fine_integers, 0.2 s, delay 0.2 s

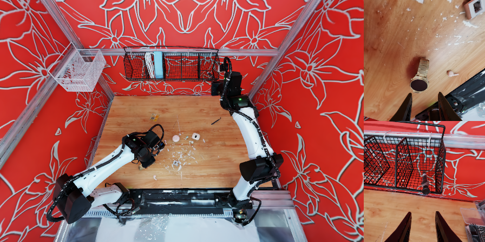R 545 -184 350, 90 16 -40, 18 -98 0, 35. L 178 176 102, 1 1 -100, -75 -66 -1, 40. Camera -3 -15 850, 51 1 -86, 4 -100 1
54549,-18354,34981,-25387,-2283,-16668,3483,17771,17569,10163,-28555,12897,-29,4030

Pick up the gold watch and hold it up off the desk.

54533,-18360,34961,-25393,-2283,-16662,3498,18895,17928,10998,-27043,16063,-47,4072
